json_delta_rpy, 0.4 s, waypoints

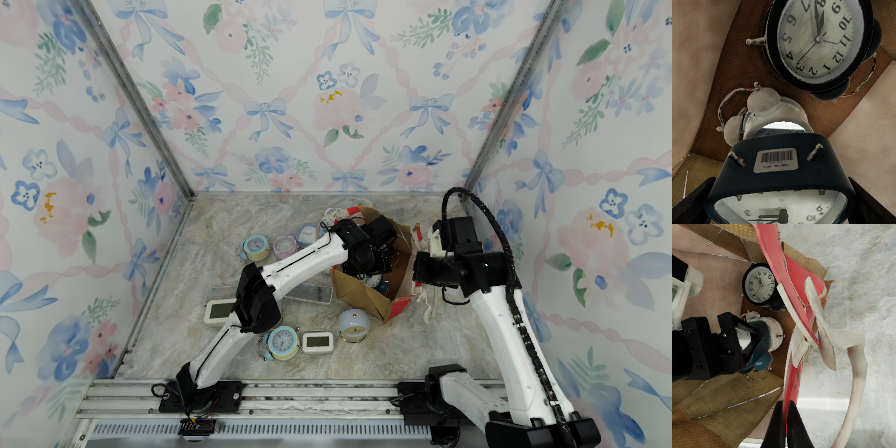R 243 -253 247, 47 19 -86, -9 -96 -26, 4. L 308 -141 124, 18 -25 -95, 6 -96 27, 87. Camera -120 -42 884, 63 0 -78, 0 -100 0

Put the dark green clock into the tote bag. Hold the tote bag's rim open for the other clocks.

{"right": {"position": {"x": -0.2, "y": 0.0, "z": -0.1}, "grip": 0.00}, "left": {"position": {"x": 0.1, "y": 0.9, "z": -8.0}, "rotation": {"roll": 0.9, "pitch": 0.5, "yaw": 0.6}, "grip": 0.50}}
